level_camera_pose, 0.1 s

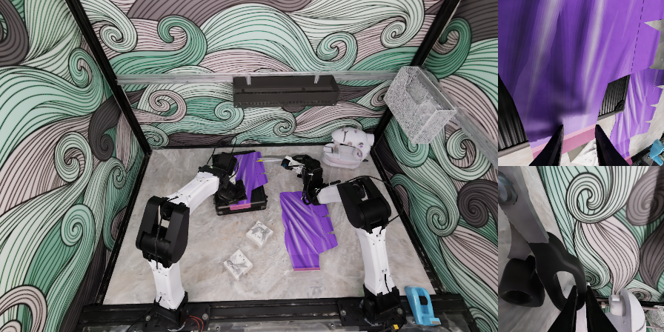R 249 802 713, 8 20 98, 21 -96 18, 10. L -38 797 493, 39 90 19, 90 -41 13, 36. Camera 884, -1 77 64, 100 1 0
R562701428508520598521404518010 L490699373539590519590459513036

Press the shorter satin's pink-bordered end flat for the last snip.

R563708427508527596521406525000 L490703372538591514591460513036
